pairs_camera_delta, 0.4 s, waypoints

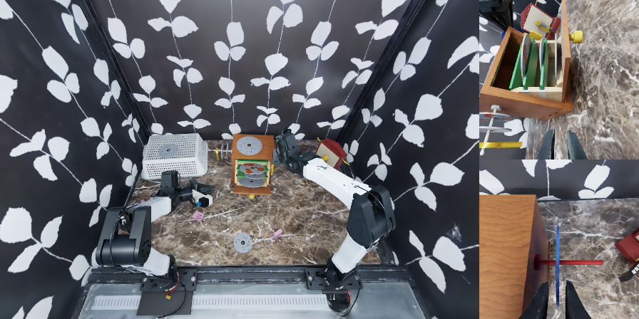R 189 -24 873, 2 -17 98, 100 5 -1, 19. L -121 129 842, 85 -9 52, -5 97 24, 13. Camera 856, 1 -64 -77

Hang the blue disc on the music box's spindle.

R: position x=-1 y=+0 z=+9 rotation rx=+0.0 ry=-0.2 rz=-0.8 grip=+1 | L: position x=+0 y=+0 z=+0 rotation rx=+0.4 ry=+0.7 rz=+0.3 grip=-1
